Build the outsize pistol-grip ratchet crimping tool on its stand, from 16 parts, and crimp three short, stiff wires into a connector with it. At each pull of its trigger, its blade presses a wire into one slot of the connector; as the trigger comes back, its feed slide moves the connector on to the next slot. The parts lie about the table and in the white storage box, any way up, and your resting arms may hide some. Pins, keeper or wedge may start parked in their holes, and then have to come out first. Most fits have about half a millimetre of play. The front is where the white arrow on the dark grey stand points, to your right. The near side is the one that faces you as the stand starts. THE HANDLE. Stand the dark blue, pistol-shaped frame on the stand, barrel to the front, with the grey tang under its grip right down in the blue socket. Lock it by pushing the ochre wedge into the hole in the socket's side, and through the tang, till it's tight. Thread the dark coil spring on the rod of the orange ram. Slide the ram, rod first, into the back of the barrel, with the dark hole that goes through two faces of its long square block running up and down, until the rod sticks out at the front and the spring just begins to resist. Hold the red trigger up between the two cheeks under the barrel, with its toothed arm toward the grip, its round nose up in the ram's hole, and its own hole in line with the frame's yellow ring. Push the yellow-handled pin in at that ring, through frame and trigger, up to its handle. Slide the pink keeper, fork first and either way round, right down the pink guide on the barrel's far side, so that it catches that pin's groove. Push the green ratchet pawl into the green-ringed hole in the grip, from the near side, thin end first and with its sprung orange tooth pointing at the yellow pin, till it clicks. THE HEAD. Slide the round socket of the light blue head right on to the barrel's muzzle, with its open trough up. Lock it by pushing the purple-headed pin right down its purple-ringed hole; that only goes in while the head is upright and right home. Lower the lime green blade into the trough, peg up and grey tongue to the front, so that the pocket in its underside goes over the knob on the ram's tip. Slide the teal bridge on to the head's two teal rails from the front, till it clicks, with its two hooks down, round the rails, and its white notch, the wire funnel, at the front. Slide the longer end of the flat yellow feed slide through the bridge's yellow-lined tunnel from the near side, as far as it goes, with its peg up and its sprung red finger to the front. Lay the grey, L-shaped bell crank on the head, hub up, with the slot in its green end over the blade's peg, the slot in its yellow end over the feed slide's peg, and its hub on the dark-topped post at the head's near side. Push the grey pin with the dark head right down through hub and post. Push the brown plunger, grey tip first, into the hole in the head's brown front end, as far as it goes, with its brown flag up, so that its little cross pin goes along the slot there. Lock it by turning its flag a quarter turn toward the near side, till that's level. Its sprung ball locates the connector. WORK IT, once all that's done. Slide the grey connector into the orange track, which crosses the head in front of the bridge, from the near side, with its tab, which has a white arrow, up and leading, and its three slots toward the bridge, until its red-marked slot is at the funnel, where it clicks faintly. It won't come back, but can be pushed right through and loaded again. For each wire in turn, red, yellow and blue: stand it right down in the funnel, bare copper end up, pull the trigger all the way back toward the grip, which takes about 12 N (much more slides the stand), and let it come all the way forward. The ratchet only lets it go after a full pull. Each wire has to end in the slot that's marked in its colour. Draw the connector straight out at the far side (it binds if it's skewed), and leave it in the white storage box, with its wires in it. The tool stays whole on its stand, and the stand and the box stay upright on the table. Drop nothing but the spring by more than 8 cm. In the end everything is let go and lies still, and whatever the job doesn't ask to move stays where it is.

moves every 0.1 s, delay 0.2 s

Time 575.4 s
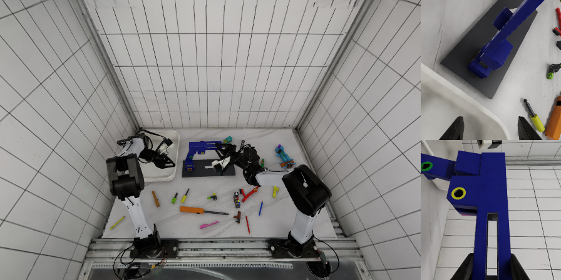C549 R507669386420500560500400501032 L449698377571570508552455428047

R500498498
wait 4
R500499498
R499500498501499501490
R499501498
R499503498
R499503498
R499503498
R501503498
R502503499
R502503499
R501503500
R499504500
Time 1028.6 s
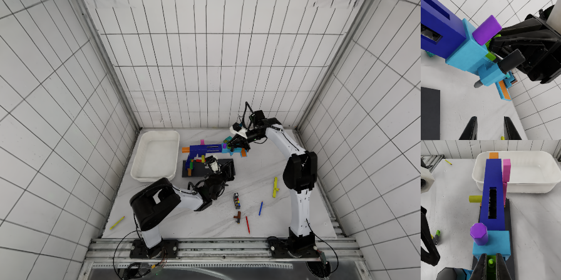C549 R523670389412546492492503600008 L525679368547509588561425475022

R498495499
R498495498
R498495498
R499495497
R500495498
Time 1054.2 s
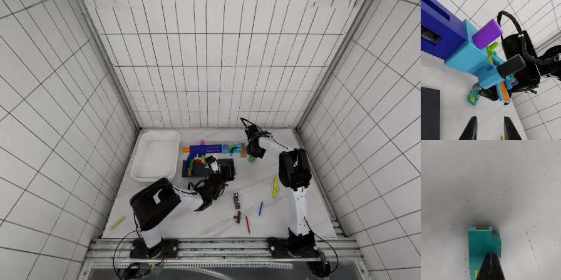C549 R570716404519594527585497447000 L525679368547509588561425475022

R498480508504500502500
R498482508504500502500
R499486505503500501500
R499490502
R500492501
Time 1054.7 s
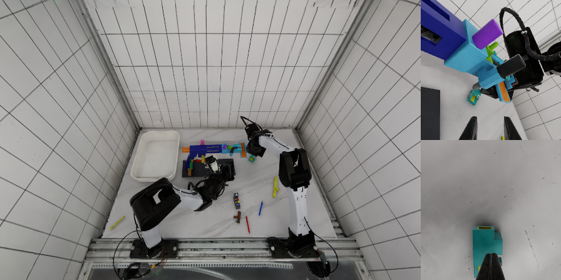C549 R569713406519594528585499447000 L525679368547509588561425475022

R500492501
R499492502
R499492502
R499493502
R499495501
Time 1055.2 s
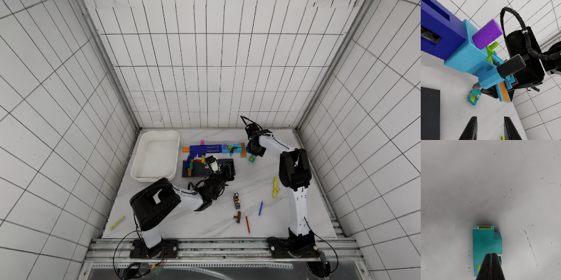C549 R569712406519594528585499447000 L525679368547509588561425475022

R500498501
hold
hold
hold
R499503496494499503534
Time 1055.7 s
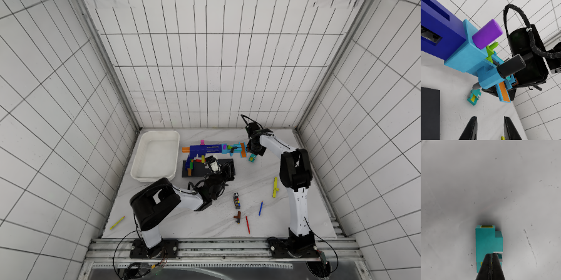C549 R569711406518594529585500447000 L525679368547509588561425475022

R498505492490499505534
R498508490487499506521
R499517490486499505524
R499526492485498503523
R500529494486498502512
R500526496488499502500
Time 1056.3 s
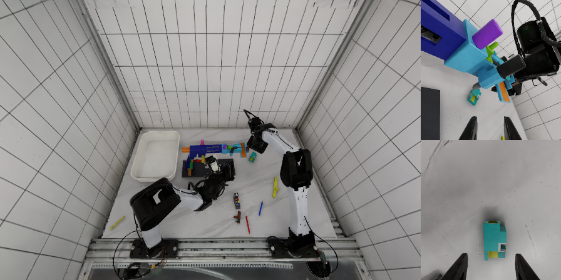C549 R568705407511596525585504447056 L525679368547509588561425475022

R501523493490499501500
R501522493492499500500
R500522492492499499500
R500522493493499499500
R500522494494499499500
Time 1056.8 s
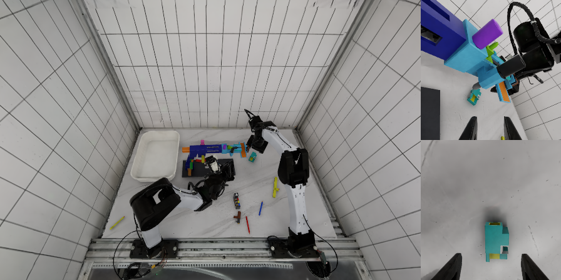C549 R568706408508597521585504447057 L525679368547509588561425475022

R500523494494499499500
R500521495494499499500
R501516495495499499500
R500507497
R500499499
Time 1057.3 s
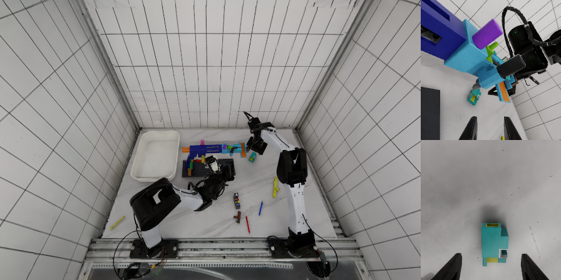C549 R568712407509598515585500448057 L525679368547509588561425475022

R500496500
R500496500
R500496501
R500496501
R500496501
R500496501
R500496501
R500496501
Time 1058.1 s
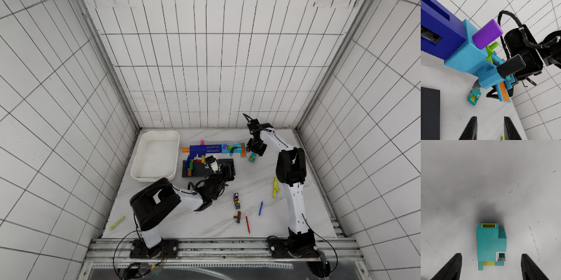C549 R568713406509599514585499448057 L525679368547509588561425475022

R500496501
R500507504503500500500
R500518507504500500500
R501526504502500500500
R501527502
R501520502501500500500
R502515501
R501509502
R502509501
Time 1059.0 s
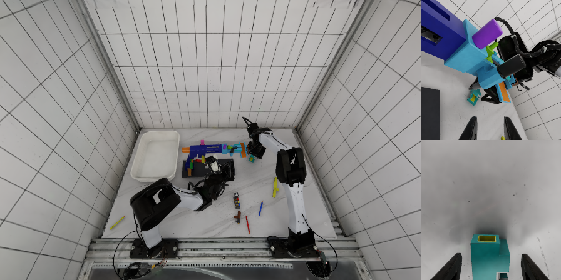C549 R568719407509598516586501448057 L525679368547509588561425475022

R502510499
R502510499499501499460
R502510498498501499460
R502508498498501499463
R502508498498501499469
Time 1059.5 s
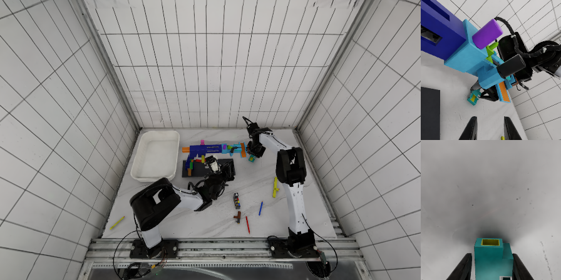C549 R568719407509598517586501448032 L525679368547509588561425475022

R502508498498501499469
R502508498498500499469
R502493498
R502478498
R502478499
R501479499
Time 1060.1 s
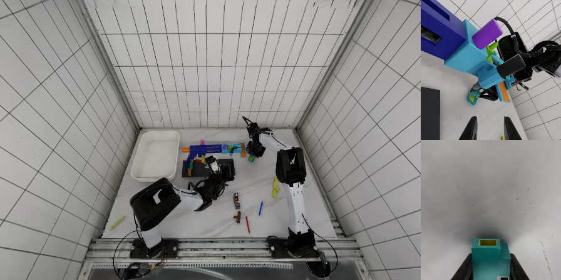C549 R568719407509598516586500448032 L525679368547509588561425475022

R501485498
R500487498
R500487501
R499487501
R499486502
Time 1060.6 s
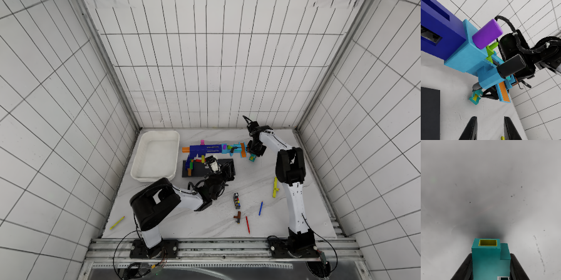C549 R569717406510599513585499448032 L525679368547509588561425475022

R499487503
R499488503503500500490
R499490503
R499491502
R499492502
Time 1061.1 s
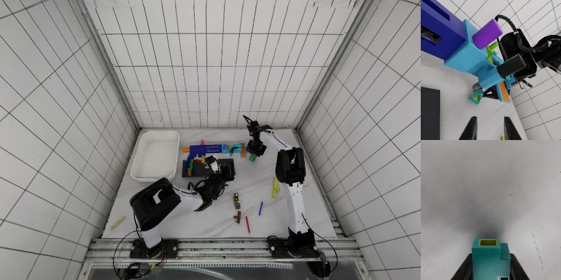C549 R569716406510599514585499448032 L525679368547509588561425475022

R499493502
R499496501
hold
hold
hold
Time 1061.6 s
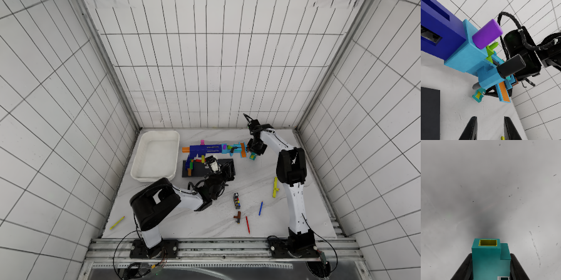C549 R569714407510598516585500448032 L525679368547509588561425475022

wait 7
R501505499500498501490
R501509499501496501490
R500512497500496501490
R499510499500497501490
R499507501
R499508501
R500511498
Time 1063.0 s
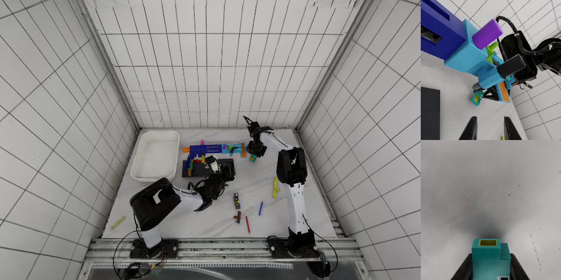C549 R569717406510598516587499450032 L525679368547509588561425475022

R500509499499499501490
R499506499
R499504500
R499504500
R499504500
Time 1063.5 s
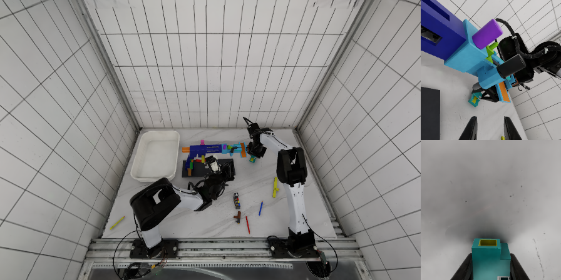C549 R569719406510598516587499451032 L525679368547509588561425475022

R499504500
R499504500
R499504500499499502517
R499504499499500501517
R500504499499500501515
R500504499
R500503499
R501503498
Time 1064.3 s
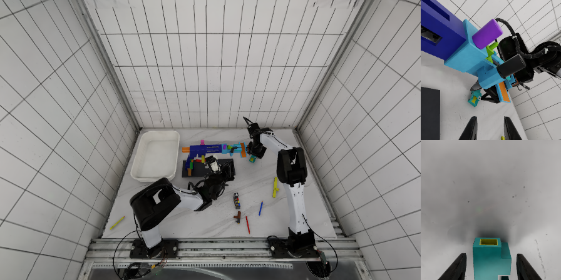C549 R569719406509598516587500451048 L525679368547509588561425475022

R501503498
R501503498
R500503498
R500503498
R500503498
R500503499
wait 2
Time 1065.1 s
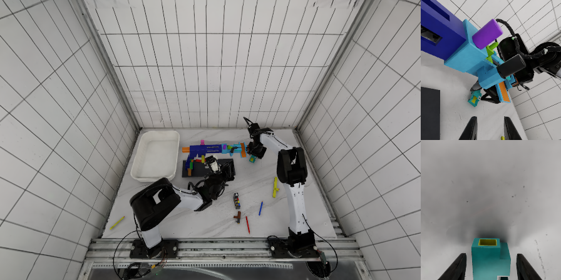C549 R569720406509598515587500451048 L525679368547509588561425475022

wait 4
R499489499
R497476497
R498465500505500497500
R499458502511501495500
R500464499514501493509
R497466498517500492509
R495471503517500494500
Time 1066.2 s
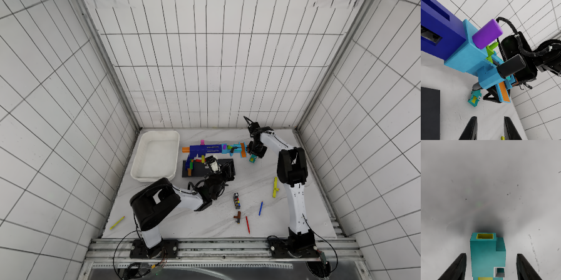C549 R570716404512598516587497451052 L525679368547509588561425475022

R497476509514501496500
R499479512511502498500
R501480510509502499500
R501480507507502499500
R501481505507502499500
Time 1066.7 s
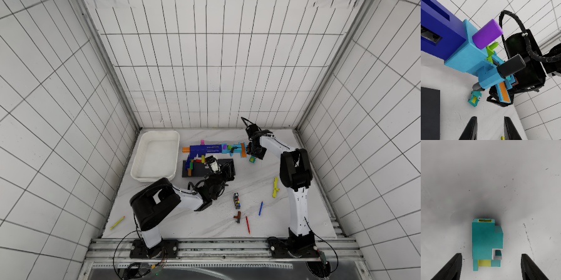C549 R569714403516596525588498452056 L525679368547509588561425475022

R500482504506502500500
R499486503504501500500
R498492502
hold
hold
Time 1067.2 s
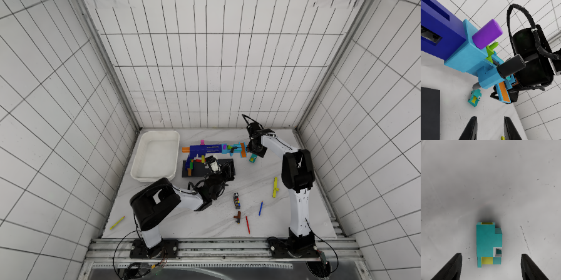C549 R569709404517594530587500450056 L525679368547509588561425475022

hold
hold
hold
R500511504501500501500
R501522508502500501500
R502532506
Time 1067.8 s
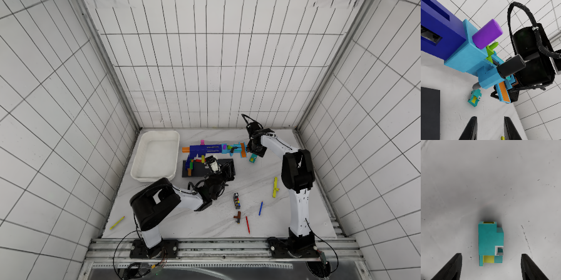C549 R569708405517593531587501450056 L525679368547509588561425475022

R505539502498500500500
R505536499496500499500
R504528499496500499500
R503521498497500499500
R503517498
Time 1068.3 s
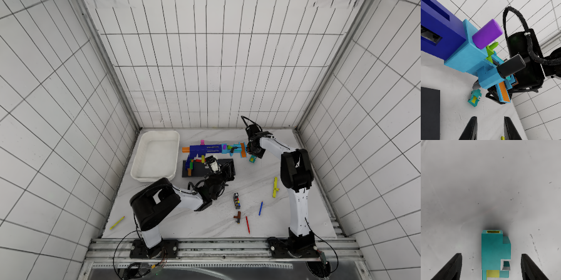C549 R568714407516593533587502451056 L525679368547509588561425475022

R504517497
R505517497497500499460
R504517496497500499460
R503513497497500500463
R502507498498500500483
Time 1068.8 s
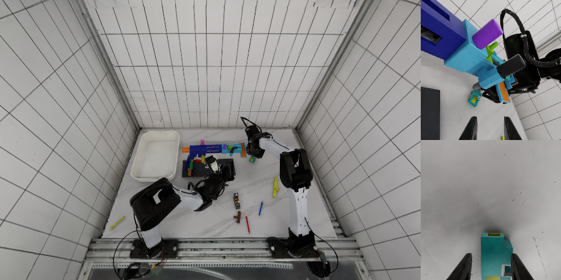C549 R569716407517593532587501450010 L525679368547509588561425475022

R501507497
R500507497
R500507497
R500507497
R500492497
R500476496
R500477497
R500477498
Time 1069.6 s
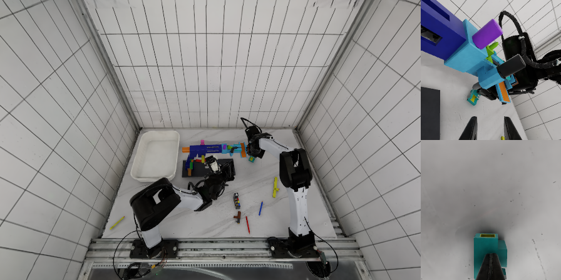C549 R569716406517594530587500450000 L525679368547509588561425475022

R499479502
R498479504504499501500
R497478507505499501500
R497478507505500501500
R498478507505500501500
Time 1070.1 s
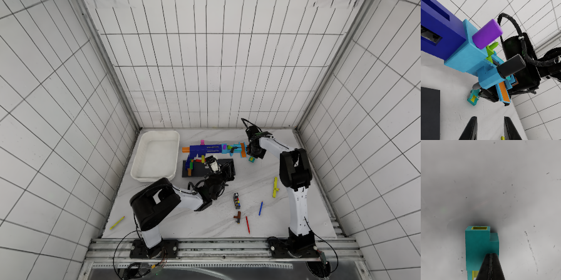C549 R570716404517595527587498451000 L525679368547509588561425475022

R498480506505500501500
R499484503504500500500
R499486502
R499489502
R500493501
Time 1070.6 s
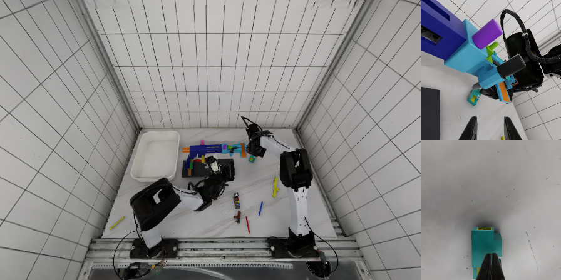C549 R569713405517594529587500451000 L525679368547509588561425475022

R500498501
hold
hold
hold
R501501504500500500540
R501502506500501500540
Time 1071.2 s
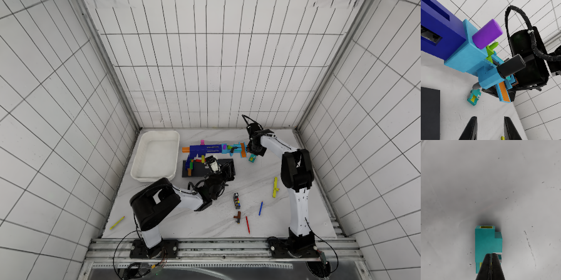C549 R569711406517594531587501450008 L525679368547509588561425475022

R501503508499501500540
R501508505498500500518
R502515501496500499509
R503522497495500499500
R503523496494500499500
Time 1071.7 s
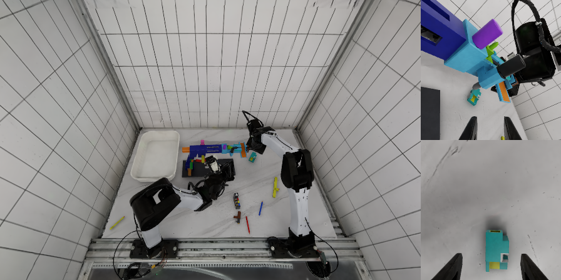C549 R569706409516592535587504451056 L525679368547509588561425475022

R503522497495500499500
R503522497495500499500
R502519497496500499500
R501512498
R500505499
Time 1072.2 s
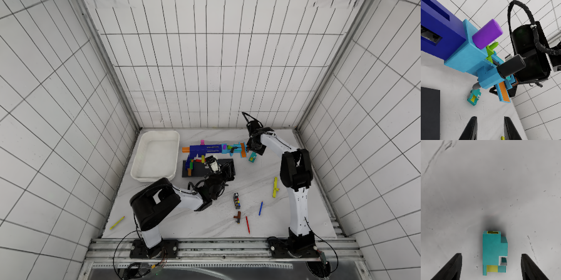C549 R569710409517593531587501450056 L525679368547509588561425475022

R500502499
hold
R500502499
hold
hold
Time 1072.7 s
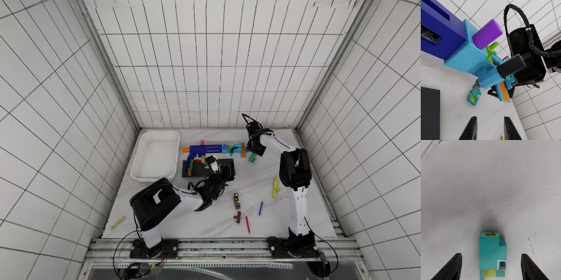C549 R569711408517594531587501450056 L525679368547509588561425475022

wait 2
R501510504
R501522507502501500500
R503530505500501500500
R503534502
R502523502
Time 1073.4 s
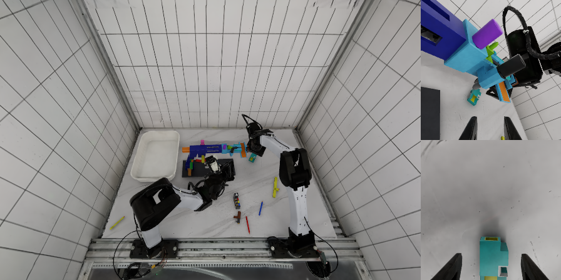C549 R570716409517593531587501450056 L525679368547509588561425475022

R501510504
R499502505
R499500504
R500500502
R500501501500500500460
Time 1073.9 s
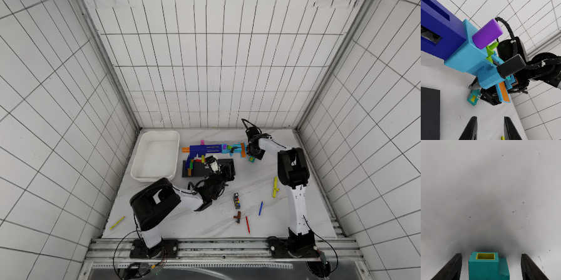C549 R570721409517594531586501450056 L525679368547509588561425475022

R500501501499500500460
R500501501499500500463
R500501501499500500468
R500501501500500500468
R500501500500500500468
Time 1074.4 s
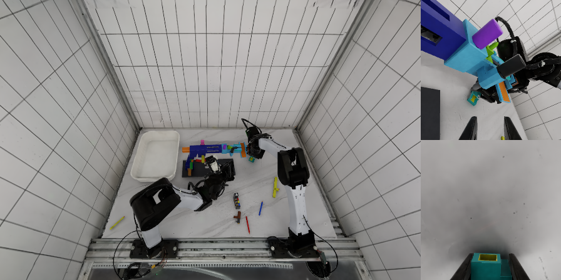C549 R570721409517594531586501450032 L525679368547509588561425475022

R500486500
R500470500
R500471500
R500477500
R500486496
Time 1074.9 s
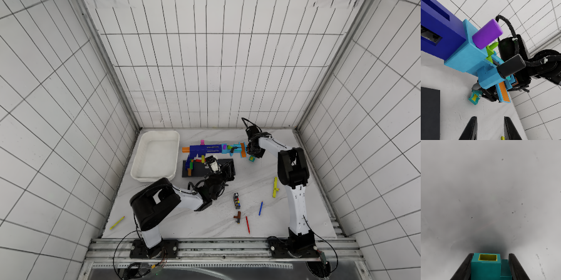C549 R570717410517594530586500450032 L525679368547509588561425475022

R500487497
R499486499
R499486500
R499486501
R499486502
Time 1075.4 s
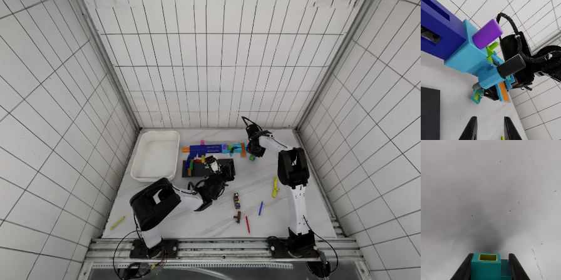C549 R571718409518594528586499450032 L525679368547509588561425475022

R499487502
R499490502
R499495501
hold
R499502500
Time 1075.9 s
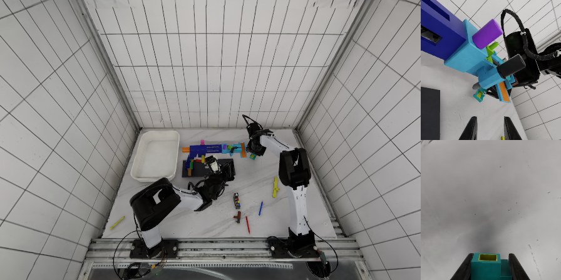C549 R571713409517594531586501450032 L525679368547509588561425475022

R499502500
R499502500
R499502500
R500502500
R500502500
R500502500
R499502500
R500502500
R500508500500498500490
R500513500501497500490
R500515499501496500490
R500516498
R500511501
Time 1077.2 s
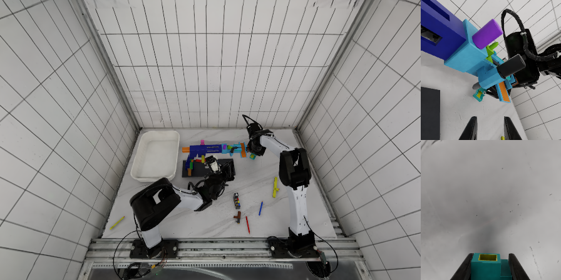C549 R571716409517594531587500451032 L525679368547509588561425475022

R500510502501499501490
R501511500
R502514499498500501490
R502515497
R502513497
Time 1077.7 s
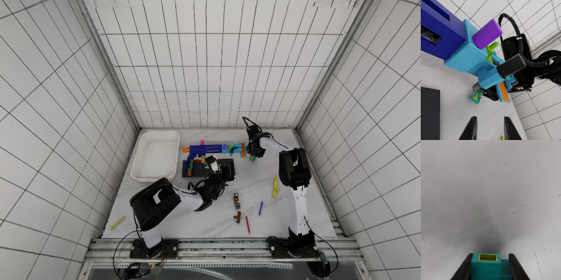C549 R570718410516593533588501453032 L525679368547509588561425475022

R502513498
R502513498
R502513498
R502513497
R502513497
R502512497498500499517
R501509497498500499517
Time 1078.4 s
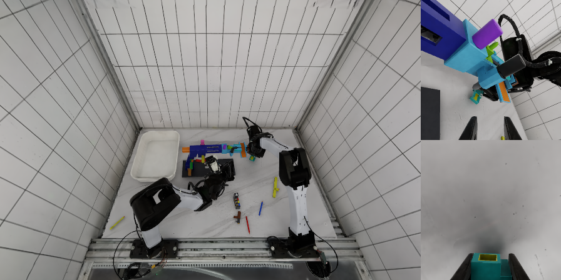C549 R571719410516593532588502453032 L525679368547509588561425475022

R501504498499500499515
hold
hold
hold
hold
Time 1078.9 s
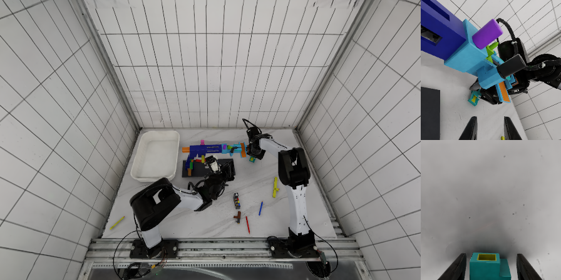C549 R571722409516594530588500453048 L525679368547509588561425475022

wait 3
R499488495499500500500
R498477490498500499500
R493463486499501500509
R490448487502503500509
R489449493505503501500
R490457499506502501500
R495470502505502501500
R498480502503502501500
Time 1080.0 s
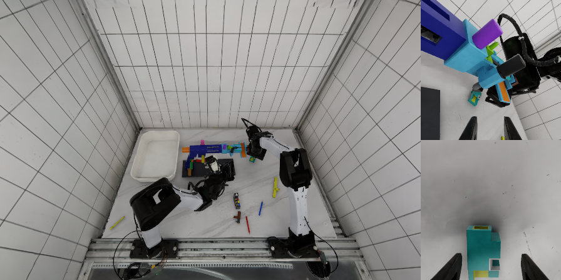C549 R569714404517595528588498452057 L525679368547509588561425475022

R498481503503502501500
R498481504504502501500
R498483504504501501500
R499486502503501501500
R498490502
